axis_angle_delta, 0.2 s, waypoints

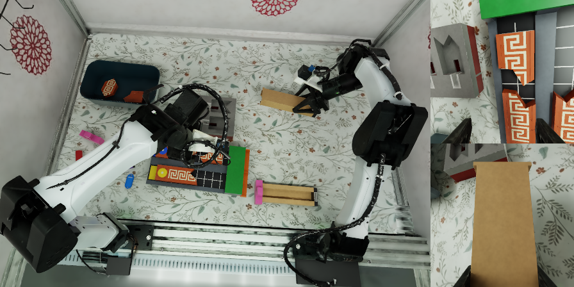R 440 -227 75, -11 71 -69, 95 -14 -29, 56. L 258 103 130, 18 -20 -96, -96 15 -22, 63. Camera 25 37 800, 34 0 -94, 5 -100 2

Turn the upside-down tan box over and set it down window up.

right position: -2.0 1.8 3.5; rotation: 0.44 0.71 -0.55 14.1; gripper: 4.0
left position: 1.4 -2.9 1.0; rotation: -0.67 -0.62 -0.42 15.3; gripper: 6.4
